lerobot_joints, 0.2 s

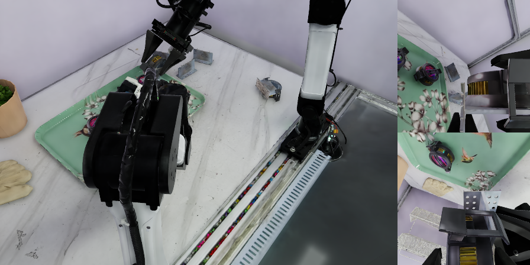R joints 17 99 86 -50 -41 101, 348 -67 210, 13 73 -67, -93 -15 -35, 50. L joints -55 107 43 59 -25 -55, 331 -53 161, 86 -50 -8, -24 -54 81, 2. Camera -127 331 648, 43 -51 -75, -76 -65 1
{"right_j1.pos": 17.1, "right_j2.pos": 98.5, "right_j3.pos": 86.2, "right_j4.pos": -49.7, "right_j5.pos": -41.2, "right_j6.pos": 101.1, "right_grip.pos": 54, "left_j1.pos": -54.9, "left_j2.pos": 107.0, "left_j3.pos": 42.9, "left_j4.pos": 58.7, "left_j5.pos": -25.5, "left_j6.pos": -54.9, "left_grip.pos": 2}

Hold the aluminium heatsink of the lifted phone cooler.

{"right_j1.pos": 14.0, "right_j2.pos": 96.9, "right_j3.pos": 89.2, "right_j4.pos": -56.5, "right_j5.pos": -42.6, "right_j6.pos": 97.4, "right_grip.pos": 55, "left_j1.pos": -54.9, "left_j2.pos": 107.0, "left_j3.pos": 42.9, "left_j4.pos": 58.7, "left_j5.pos": -25.5, "left_j6.pos": -54.9, "left_grip.pos": 0}
